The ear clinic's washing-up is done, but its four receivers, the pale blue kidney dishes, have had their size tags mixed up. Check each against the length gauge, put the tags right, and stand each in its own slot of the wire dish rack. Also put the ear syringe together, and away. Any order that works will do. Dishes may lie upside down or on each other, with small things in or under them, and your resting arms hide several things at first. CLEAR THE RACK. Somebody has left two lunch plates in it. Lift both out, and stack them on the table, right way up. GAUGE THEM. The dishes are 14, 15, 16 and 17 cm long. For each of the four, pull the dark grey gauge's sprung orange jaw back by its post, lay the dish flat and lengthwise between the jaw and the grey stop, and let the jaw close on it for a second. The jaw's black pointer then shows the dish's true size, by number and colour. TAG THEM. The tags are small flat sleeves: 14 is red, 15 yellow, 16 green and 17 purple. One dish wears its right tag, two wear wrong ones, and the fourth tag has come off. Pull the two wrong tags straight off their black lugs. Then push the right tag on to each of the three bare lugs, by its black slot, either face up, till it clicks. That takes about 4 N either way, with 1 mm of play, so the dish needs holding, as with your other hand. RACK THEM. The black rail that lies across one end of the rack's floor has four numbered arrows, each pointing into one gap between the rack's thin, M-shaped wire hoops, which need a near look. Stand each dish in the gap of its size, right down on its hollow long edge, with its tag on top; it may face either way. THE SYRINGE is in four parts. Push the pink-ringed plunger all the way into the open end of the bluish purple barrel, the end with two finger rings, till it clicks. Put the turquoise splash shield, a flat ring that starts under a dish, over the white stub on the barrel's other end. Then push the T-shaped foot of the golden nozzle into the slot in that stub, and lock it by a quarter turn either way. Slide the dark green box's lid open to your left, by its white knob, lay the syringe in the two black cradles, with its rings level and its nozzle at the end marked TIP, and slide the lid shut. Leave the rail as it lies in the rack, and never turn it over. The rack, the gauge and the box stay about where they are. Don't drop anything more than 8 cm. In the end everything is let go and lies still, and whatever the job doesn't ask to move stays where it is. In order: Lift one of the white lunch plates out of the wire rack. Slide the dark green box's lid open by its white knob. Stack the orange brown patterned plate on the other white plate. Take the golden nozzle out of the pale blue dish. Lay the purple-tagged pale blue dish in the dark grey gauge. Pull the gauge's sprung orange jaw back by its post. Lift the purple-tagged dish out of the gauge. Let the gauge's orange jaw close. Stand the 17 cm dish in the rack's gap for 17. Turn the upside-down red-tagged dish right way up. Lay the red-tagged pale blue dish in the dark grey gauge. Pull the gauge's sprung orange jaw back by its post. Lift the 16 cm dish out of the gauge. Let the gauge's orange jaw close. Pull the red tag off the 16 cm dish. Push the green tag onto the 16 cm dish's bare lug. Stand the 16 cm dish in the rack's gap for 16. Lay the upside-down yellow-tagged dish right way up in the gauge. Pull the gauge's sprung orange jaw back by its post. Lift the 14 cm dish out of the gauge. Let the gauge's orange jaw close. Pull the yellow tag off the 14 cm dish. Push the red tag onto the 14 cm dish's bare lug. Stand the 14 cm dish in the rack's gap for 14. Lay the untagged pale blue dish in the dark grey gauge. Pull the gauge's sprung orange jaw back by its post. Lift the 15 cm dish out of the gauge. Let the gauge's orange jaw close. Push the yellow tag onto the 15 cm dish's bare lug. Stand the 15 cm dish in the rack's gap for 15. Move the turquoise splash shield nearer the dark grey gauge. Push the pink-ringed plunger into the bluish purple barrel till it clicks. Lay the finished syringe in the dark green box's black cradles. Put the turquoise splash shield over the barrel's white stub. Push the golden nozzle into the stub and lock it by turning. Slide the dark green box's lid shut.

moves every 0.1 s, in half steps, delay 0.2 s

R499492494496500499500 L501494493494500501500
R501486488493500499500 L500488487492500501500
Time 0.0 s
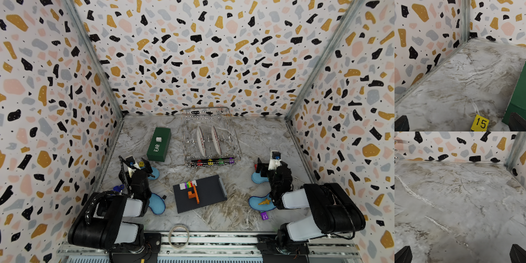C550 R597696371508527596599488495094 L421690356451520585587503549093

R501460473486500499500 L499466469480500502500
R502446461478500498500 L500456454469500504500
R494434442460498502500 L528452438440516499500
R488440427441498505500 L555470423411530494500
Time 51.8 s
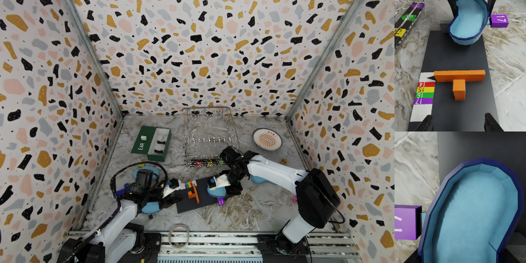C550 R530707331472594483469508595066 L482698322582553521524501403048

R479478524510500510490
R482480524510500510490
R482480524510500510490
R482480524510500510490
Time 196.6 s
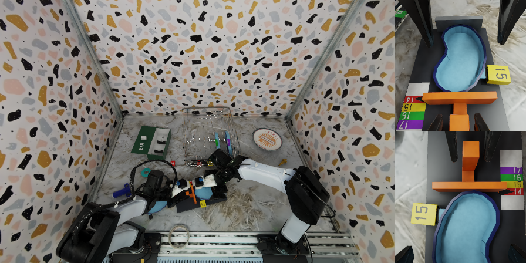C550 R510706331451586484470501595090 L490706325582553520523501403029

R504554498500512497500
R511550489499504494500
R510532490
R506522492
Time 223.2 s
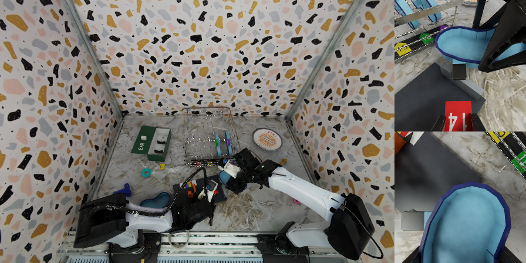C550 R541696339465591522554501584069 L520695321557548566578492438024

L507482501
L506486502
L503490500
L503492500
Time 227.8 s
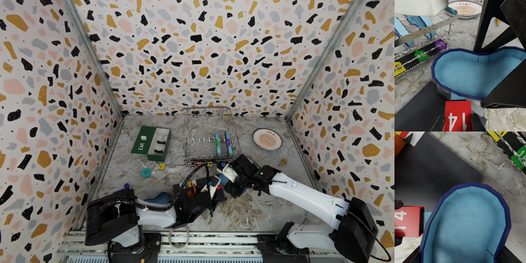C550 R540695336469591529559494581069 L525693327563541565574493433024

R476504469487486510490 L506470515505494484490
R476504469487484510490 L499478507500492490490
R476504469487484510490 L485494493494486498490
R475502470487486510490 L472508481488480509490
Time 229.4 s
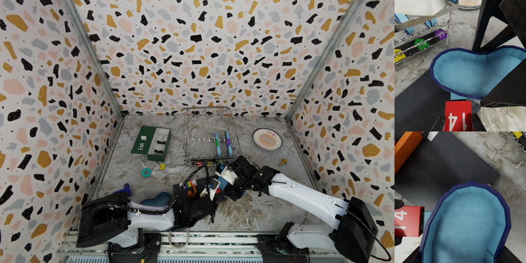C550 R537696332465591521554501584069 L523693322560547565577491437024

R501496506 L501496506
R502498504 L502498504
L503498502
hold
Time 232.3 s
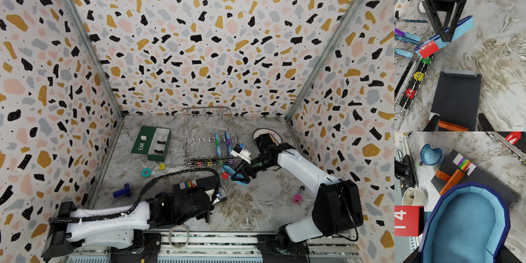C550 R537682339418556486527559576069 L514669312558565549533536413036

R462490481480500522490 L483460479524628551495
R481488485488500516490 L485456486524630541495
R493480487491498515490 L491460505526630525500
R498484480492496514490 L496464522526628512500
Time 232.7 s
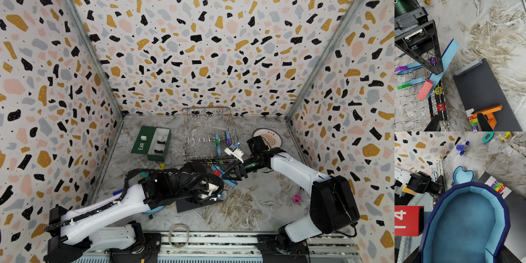C550 R526679337409536481514571569069 L512657317558575531477552418033

R498486476491496511490 L496480535515588507500
R498488476491496511490 L498490539505548504500
R500490477493496509490 L499500507498526503500
R499492484494496508490 L501502486493516502500
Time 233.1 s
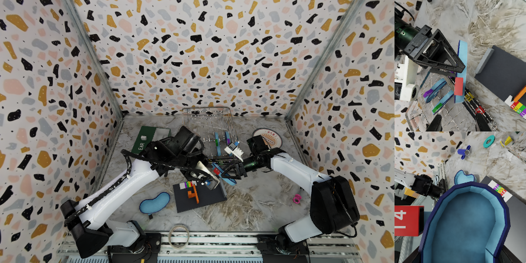C550 R525678337408534481512572568068 L511649330562577516441559445031

R499494492496496505490 L500506474489512501500
R499498494 L500508474487510500500
L500506474487508500500
L500506477487508500500
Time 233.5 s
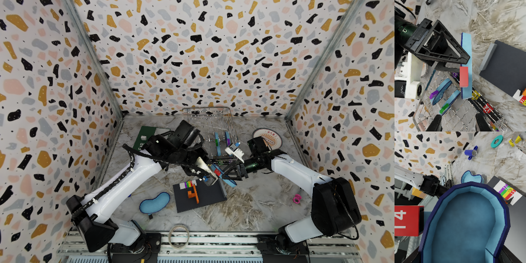C550 R525676335407529479508574567068 L511648332562577515437560450031

L499506482490506500500
L500504487493504499500
L499504494
L498504499
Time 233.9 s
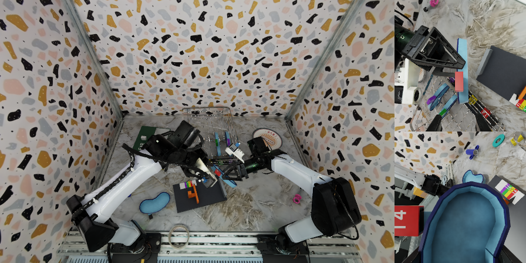C550 R525676334407529479508574566068 L511648330563577510436558450031

R499502504
R499502504
R499502504
R499502504
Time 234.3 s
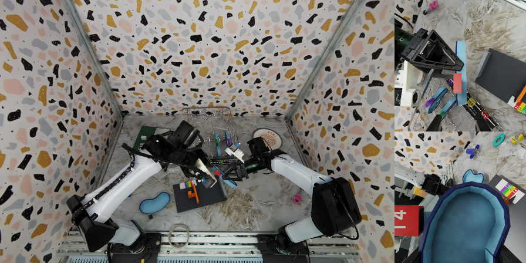C550 R525676334407529478508574566068 L511649329563577508436558449031

R499500504
hold
hold
hold
hold
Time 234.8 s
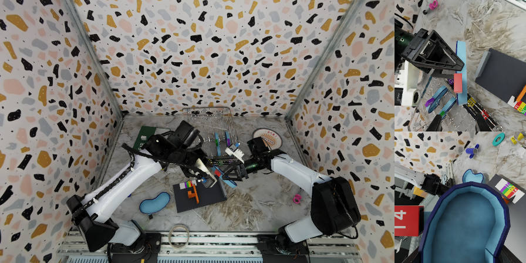C550 R525676334407529478508575566068 L511649329563577508436558449031

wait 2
L512514507499498502500
L524528511
L544546519496498502500
L558556523
L555554515499498502500
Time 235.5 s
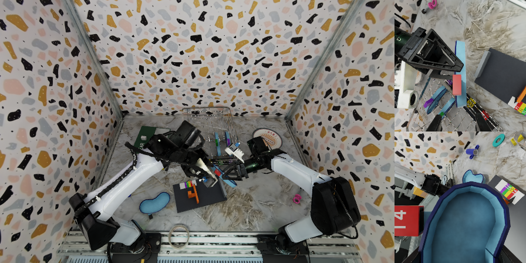C550 R525676334407529478508574566068 L512651330562578507436556448031

L542548505500498503500
L524524501
L515506504
L509500505504496498500
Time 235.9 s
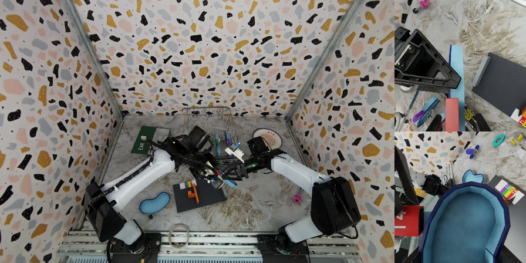C550 R525676334407529478508574566068 L519660331560580503434553447031

L508500503
L506502502
L504502501
L504502501
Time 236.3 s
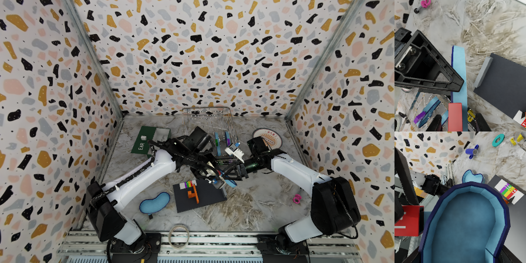C550 R525676334407529478508574566068 L520661332561579504434554447031

L503502500
L503500500500498500475
L500500500500500500475
L500500500500500500488
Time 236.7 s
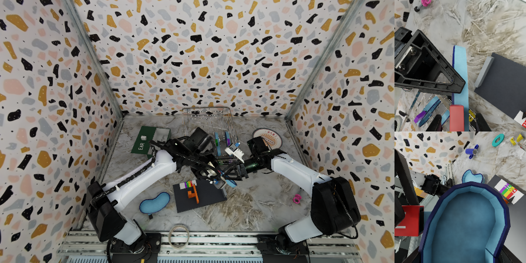C550 R525676334407529478508574566068 L521661332561579506435554447025

L497500498
hold
hold
R500500500500500500515
R500500500500500500515
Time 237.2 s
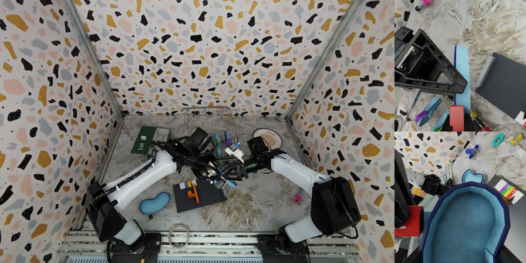C550 R525676334407529478508574566068 L521661332561579506435554447011

R500500500500500500511
hold
hold
hold
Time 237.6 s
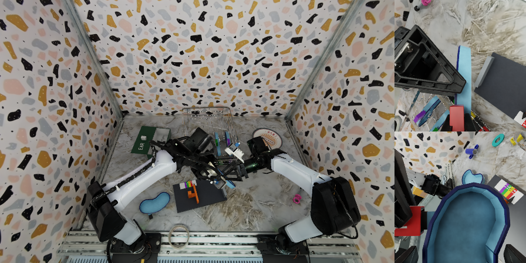C550 R525676334407529478508574567082 L521661332561579506435554446011

R511498499
R520496498
R543488493497496500500
R563480491496494499500
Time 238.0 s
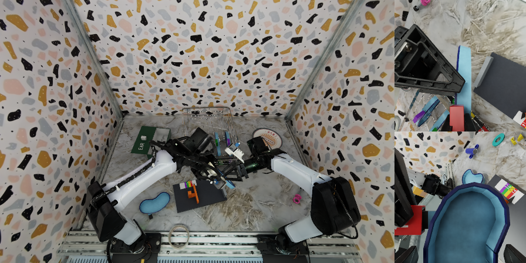C550 R525676334407530478508574567082 L520661332560579506435553446011

R560480488494494501500
R547484478493494502500
R528488471501490493500 L488492496497488498490
R516488477509488485500 L475486493492476497490
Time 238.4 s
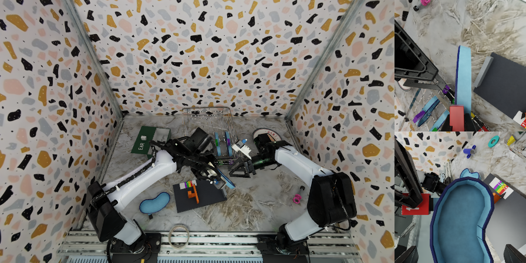C550 R533673337407531478508573568082 L520661332560579506435553446010

R519490472532480459500 L434472484481440495490
R527496462549472440500 L402452480473410492490
R533508457569468424506 L378444478466386489490
R540520458581468419506 L367446485461372485490
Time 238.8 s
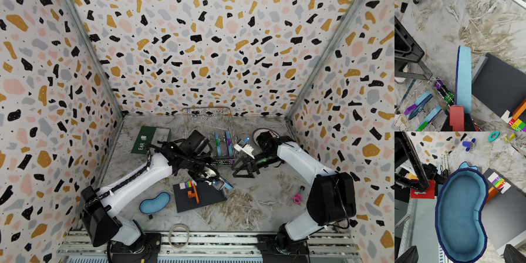C550 R536671336412541476510565575082 L515660329559580509443550435010

R540542475586476422506 L391470519459370478490
R536556493591484429500 L415490548459370471490
R523562487565488452500 L441498573464376462490
R512556479539490472500 L454492586473378454490
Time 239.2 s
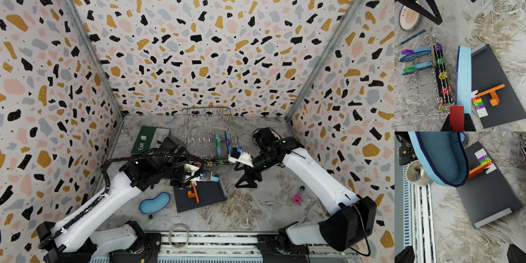C550 R539670329436576487509524597089 L497650325556577530492541409010

R506534495520498488500 L460478591483380444490
R505522504511502493500 L460466591491382437490
R505512509508504496500 L460462593496384431490
R505510504505504496500 L460462593499384426490
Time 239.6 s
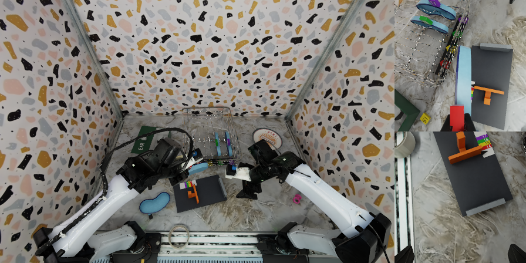C550 R540676325448585498502503600090 L490653332546576545549521415010

R504510501 L480468616503388418490
R506510499 L499474638509392413490
R504508501 L520482667514394407490
R503504500 L533488685518396405490
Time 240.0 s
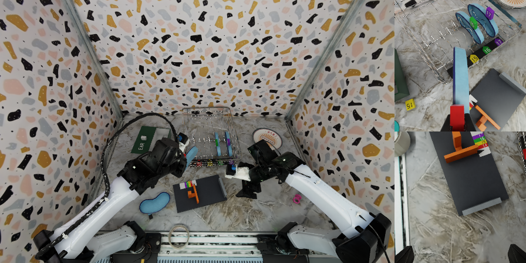C550 R540677326449586500503501600090 L486654343538568563588496452010

R502502501 L531504671508416418490
L522514651500438432490
L505510605496470459490
L500498571496496482490
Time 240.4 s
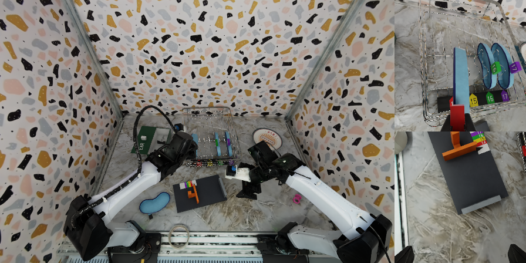C550 R541677326450586502504500600090 L492662363528561574594468491010

L505478542503506490490
L509468527508506493490
L508470519508504496490
L505472519510502497490
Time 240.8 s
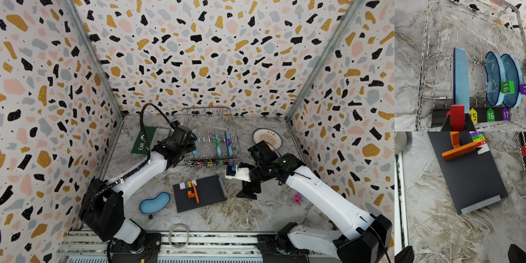C550 R541677326450586502504500600090 L492670374527565571590457505010

L502470520510500497490
L501470521510498497490
L500474520508498499490
L498484516507498501490
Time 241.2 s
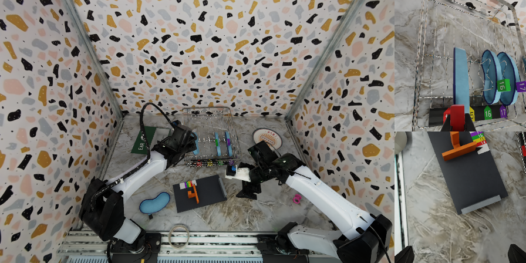C550 R541677326450586502504500600090 L493669374529565570590456503010

L497494510
L498496506
L499496504
L499496504
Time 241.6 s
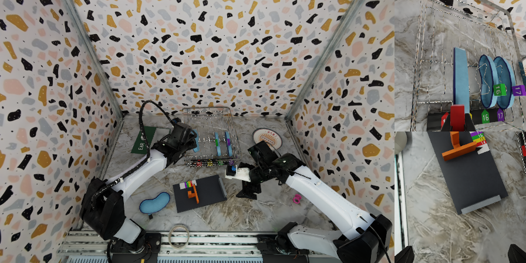C550 R541677326450586502504500600090 L493667375529563572590456502010

L498498503
hold
hold
hold
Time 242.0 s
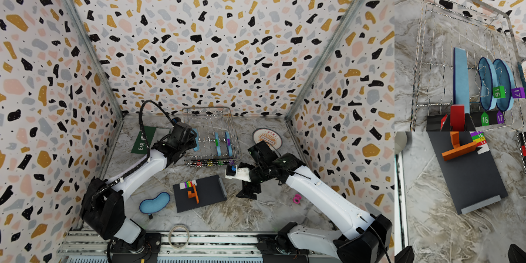C550 R541677326450586502504500600090 L493666376529562573590456502010

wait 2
L499506507
L499508517
L500514533499502502490
L503514545
L506504545
